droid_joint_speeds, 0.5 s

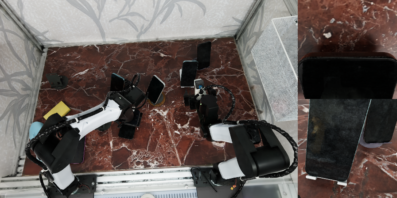R joints 10 93 20 50 10 -7, 381 -267 77, 92 -1 -40, 6 -98 18, 91. L joints -43 112 73 -46 -3 -28, 268 59 23, 7 -2 -100, -27 -96 0, 72. Camera 13 -34 864, 39 0 -92, -5 -100 -2

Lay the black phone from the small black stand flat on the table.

[0.00, 0.00, 0.00, 0.00, 0.00, 0.00, 0.00, 0.00, 0.04, -0.01, 0.04, 0.01, 0.01, 0.66]
